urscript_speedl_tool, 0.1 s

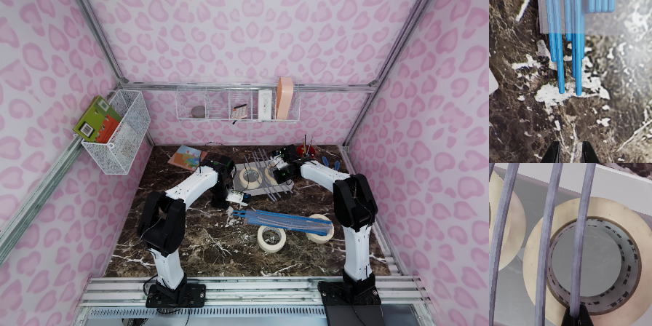R 169 811 590, -23 88 42, 88 0 47, 2. L -75 771 410, 14 99 -3, -16 -1 -99, 18. Camera 871, 0 77 64, 100 0 0

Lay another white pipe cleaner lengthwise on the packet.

speedl(in_tool([-0.022, -0.036, -0.152, 0.30, -0.05, -0.57]), a=5) # right
rq_move(255) # right
speedl(in_tool([0.000, 0.000, 0.000, 0.00, 0.00, 0.00]), a=5) # left
rq_move(205) # left
